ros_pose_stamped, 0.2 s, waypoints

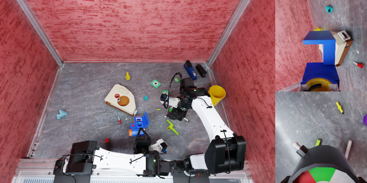R 268 -233 142, 13 21 -97, 90 -43 2, 68. L 142 -46 170, 93 8 -36, -37 18 -91, 36. Camera -83 -38 924, 52 1 -85, 1 -100 -1
right_pose: {position: {x: 0.2681, y: -0.2331, z: 0.1418}, orientation: {x: -0.839, y: -0.529, z: -0.110, w: 0.057}}
right_gripper: {position: 0.0678}
left_pose: {position: {x: 0.1416, y: -0.0464, z: 0.1699}, orientation: {x: -0.546, y: 0.619, z: -0.335, w: 0.453}}
left_gripper: {position: 0.0361}

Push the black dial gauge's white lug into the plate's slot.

right_pose: {position: {x: 0.2629, y: -0.2270, z: 0.1898}, orientation: {x: -0.828, y: -0.533, z: -0.151, w: 0.084}}
right_gripper: {position: 0.0262}
left_pose: {position: {x: 0.1462, y: -0.0501, z: 0.1888}, orientation: {x: -0.544, y: 0.603, z: -0.364, w: 0.456}}
left_gripper: {position: 0.0000}
